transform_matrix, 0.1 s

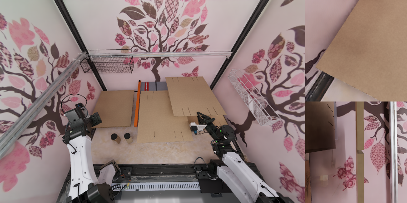R 300 -246 232, 93 37 1, 0 -2 100, 4. L 269 455 247, 67 35 -66, 46 -89 0, 75. Camera -58 63 800, 64 0 -77, -2 -100 -1
right matrix: -0.373 0.003 0.928 0.300 0.928 -0.021 0.373 -0.246 0.021 1.000 0.005 0.232; gripper: 0.004
left matrix: 0.584 0.464 0.666 0.269 0.304 -0.886 0.350 0.455 0.752 -0.002 -0.659 0.247; gripper: 0.075

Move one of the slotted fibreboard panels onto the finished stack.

right matrix: -0.417 -0.132 0.900 0.296 0.905 0.035 0.424 -0.306 -0.087 0.991 0.105 0.267; gripper: 0.000
left matrix: 0.585 0.464 0.666 0.269 0.304 -0.886 0.350 0.455 0.752 -0.002 -0.659 0.247
